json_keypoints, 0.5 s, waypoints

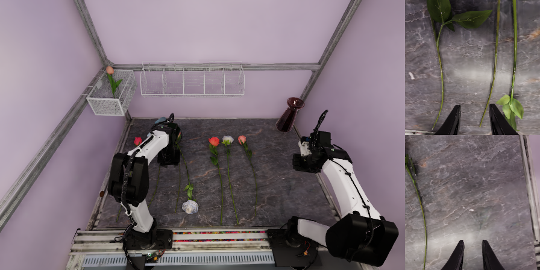R 260 -362 173, 40 -8 -91, -18 -98 1, 24. L 308 233 106, 1 4 -100, 8 -100 -4, 35. Camera -154 86 866, 66 -2 -75, -1 -100 1
{"right": {"points": [212.0, -352.0, 282.6, 264.2, -340.2, 172.9, 256.1, -383.6, 173.3]}, "left": {"points": [306.6, 227.6, 225.4, 309.9, 205.5, 104.4, 305.5, 260.0, 106.7]}}

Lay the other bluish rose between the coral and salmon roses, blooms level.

{"right": {"points": [212.1, -351.9, 282.5, 264.1, -339.9, 172.8, 256.0, -383.6, 173.2]}, "left": {"points": [281.0, 153.0, 219.4, 283.7, 127.6, 98.9, 274.2, 181.9, 99.9]}}
